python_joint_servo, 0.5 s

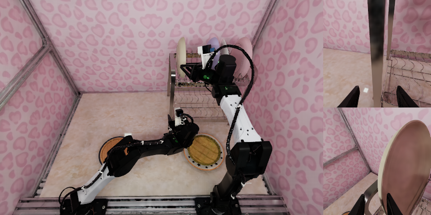R joints 2 97 99 -4 -48 18, 477 -160 434, 63 78 -4, 72 -60 -34, 30. L joints -62 140 107 15 -76 -18, 412 -121 157, 96 26 -9, 26 -97 0, 57. Camera -130 -52 873, 64 0 -77, -1 -100 -1
right.servo_j([0.043, 1.697, 1.731, -0.078, -0.844, 0.317])
right.gripper.move(0.030)
left.servo_j([-1.087, 2.445, 1.859, 0.264, -1.327, -0.317])
left.gripper.move(0.057)

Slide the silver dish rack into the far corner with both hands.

right.servo_j([0.043, 1.526, 1.598, -0.071, -0.755, 0.329])
